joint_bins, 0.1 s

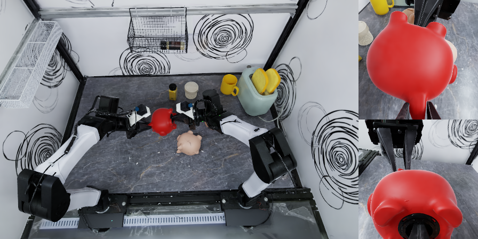R joints 23 95 55 9 -60 -35, 314 -9 205, 5 97 -25, 99 -1 13, 1. L joints -16 76 56 -33 43 44, 282 103 207, 23 -79 -57, -96 -27 -1, 21. Camera -109 -23 915, 51 -1 -86, -3 -100 0

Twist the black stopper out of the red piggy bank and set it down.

124 126 129 121 126 123 0 130 131 137 115 121 134 0
